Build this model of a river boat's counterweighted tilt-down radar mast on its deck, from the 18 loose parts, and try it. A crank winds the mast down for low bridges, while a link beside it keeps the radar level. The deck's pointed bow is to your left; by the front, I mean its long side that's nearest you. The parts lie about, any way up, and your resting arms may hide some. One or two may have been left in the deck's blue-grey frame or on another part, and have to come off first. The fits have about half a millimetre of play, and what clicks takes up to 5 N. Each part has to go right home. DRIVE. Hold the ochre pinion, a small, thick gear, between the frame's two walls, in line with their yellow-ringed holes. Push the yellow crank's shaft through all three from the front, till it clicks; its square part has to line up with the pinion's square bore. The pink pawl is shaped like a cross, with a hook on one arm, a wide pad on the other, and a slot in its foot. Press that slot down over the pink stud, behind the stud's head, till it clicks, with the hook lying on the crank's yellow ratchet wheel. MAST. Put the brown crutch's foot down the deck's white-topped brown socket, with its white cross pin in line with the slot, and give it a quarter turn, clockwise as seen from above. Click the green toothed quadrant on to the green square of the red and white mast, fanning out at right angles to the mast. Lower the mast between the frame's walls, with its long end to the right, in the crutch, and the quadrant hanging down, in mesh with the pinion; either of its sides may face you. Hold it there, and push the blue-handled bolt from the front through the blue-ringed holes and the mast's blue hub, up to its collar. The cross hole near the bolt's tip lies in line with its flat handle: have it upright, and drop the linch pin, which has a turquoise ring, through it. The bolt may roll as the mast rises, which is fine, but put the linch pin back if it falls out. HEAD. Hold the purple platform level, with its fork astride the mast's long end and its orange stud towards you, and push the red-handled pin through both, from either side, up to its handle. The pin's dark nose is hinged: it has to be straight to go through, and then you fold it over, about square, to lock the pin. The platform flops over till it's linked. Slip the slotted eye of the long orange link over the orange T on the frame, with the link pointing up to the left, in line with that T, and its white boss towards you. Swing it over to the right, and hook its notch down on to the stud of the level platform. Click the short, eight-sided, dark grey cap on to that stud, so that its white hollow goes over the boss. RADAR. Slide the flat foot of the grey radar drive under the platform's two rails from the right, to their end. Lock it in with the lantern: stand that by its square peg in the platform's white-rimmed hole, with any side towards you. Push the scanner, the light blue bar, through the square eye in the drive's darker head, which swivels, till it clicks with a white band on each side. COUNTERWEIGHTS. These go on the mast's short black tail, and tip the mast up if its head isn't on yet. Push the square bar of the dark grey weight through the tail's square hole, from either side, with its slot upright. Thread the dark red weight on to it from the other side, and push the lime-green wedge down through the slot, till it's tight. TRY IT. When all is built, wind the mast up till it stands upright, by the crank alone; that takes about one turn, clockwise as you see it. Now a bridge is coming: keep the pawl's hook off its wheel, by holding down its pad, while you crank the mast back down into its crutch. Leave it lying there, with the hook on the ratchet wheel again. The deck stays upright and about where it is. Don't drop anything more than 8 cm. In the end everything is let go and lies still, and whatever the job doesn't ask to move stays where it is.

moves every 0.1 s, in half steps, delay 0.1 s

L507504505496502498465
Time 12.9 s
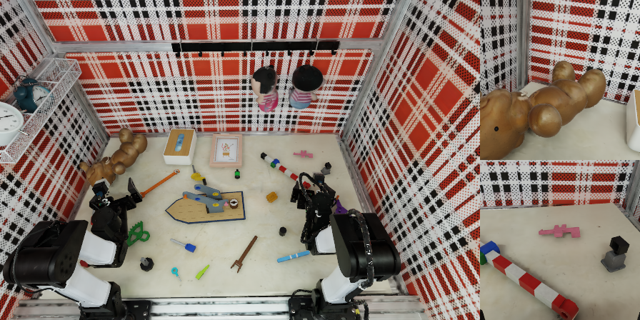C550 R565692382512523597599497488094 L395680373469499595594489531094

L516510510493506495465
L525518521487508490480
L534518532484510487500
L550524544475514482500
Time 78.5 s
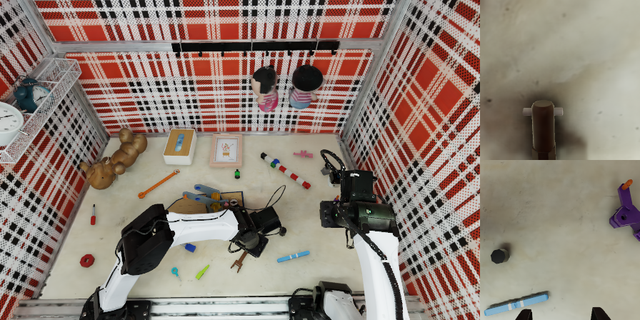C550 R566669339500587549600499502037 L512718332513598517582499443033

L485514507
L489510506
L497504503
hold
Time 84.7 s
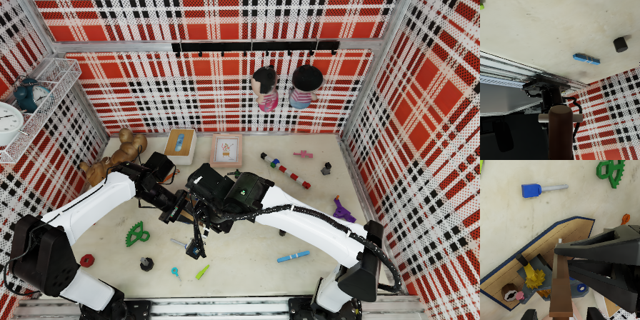C550 R475659329457587524419451532032 L470676335572565477548477585012

hold
R498508501
R494514502
R491522505498502501500
R485524507
R484522508
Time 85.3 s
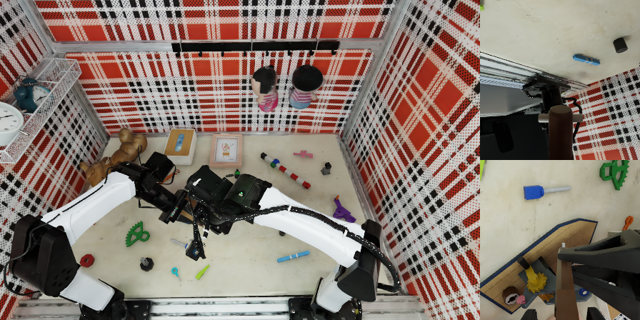C550 R474662329457587523418452532032 L470676335572566477548477585012

R483520511
R485516510
R488514510
R489512509
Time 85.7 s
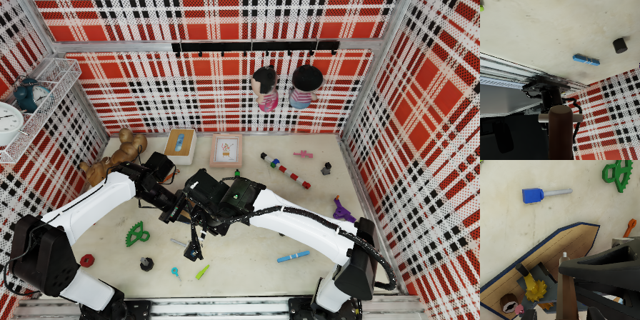C550 R472666330457587523418452532032 L470676335572566477548477585012

R492512509
R492510509
R495508509
R496504508
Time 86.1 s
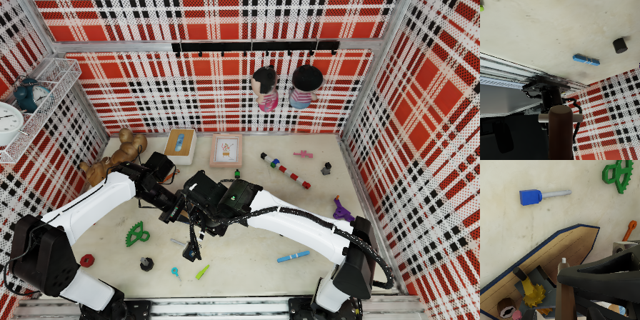C550 R471668331457587523419451532032 L470676335572566477548477585012

R498502507
R501500507
R502500506
R501500504
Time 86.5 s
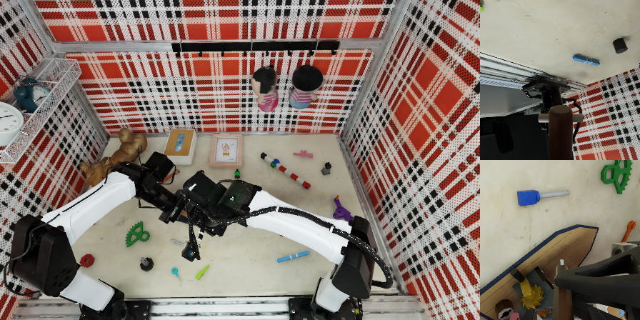C550 R470668331456587523419451532032 L470676335572566477548477585012

hold
R501500502499502498468
R501500502499502498469
R501498502500502500487
R501498502500502500489
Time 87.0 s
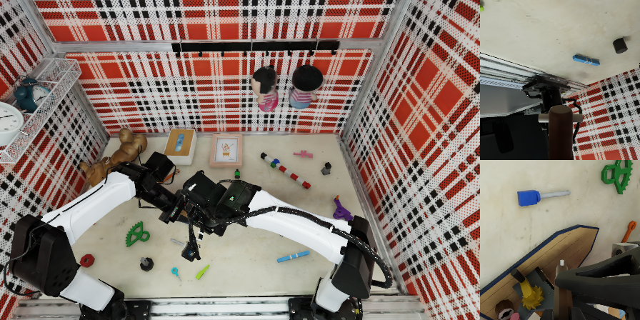C550 R470668331456587523419451532012 L470676335572566477548477585012

R501498502500502500489
R501498502500502500489
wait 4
L498500501500500500522
L498500501500500500522
L500500500500500500518
R500496503
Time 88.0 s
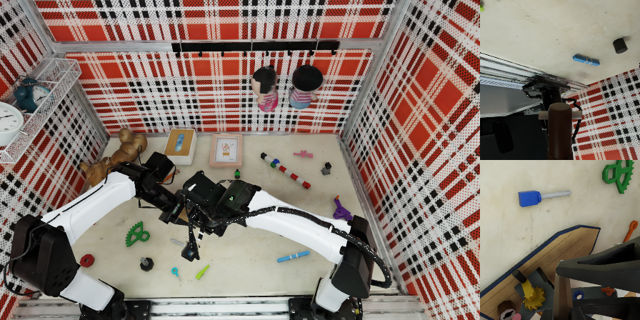C550 R471669331457587523419451533012 L470676335572566477548477585032

R500496503
R498494501
R498494501
R498496501
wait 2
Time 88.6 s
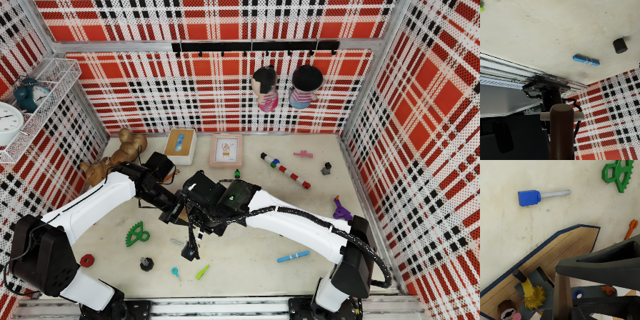C550 R471668331457587523419451533012 L470676335572566477548477585033

hold
R509504498503498495490
R519510497502496490490
R536520493503494482490
R551530489504492473490
R570542484503492463490 L490490503
R587550480503492456490 L478482508
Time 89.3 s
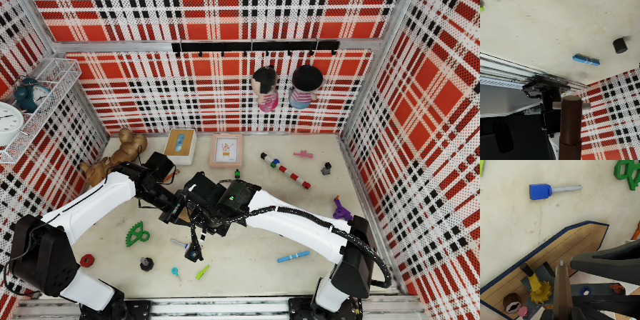C550 R474670331462589524416456531012 L470676335572566477548477585033

R615556475501492445490 L457462502503502503500
R632554471499492436490 L440446500505502506500
R661548465497492424490 L426452455513506528500
R684544462495490413490 L416462408521508550500
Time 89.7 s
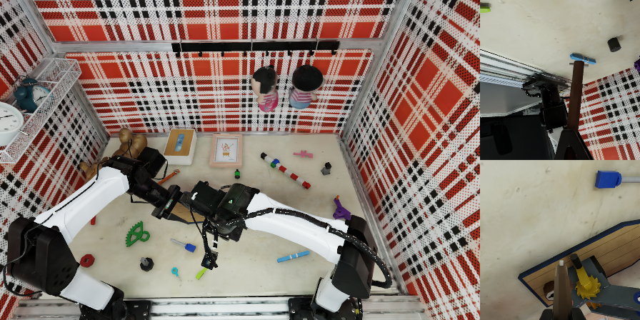C550 R487679329485596524407479529012 L464671336571567480547476585033

R704530461495486403490 L394480382537504573500
R718514462493482394490 L375498380550500588500
R707486484494474401490 L363522416565494591500
R696466504494466409490 L362534456577492592500
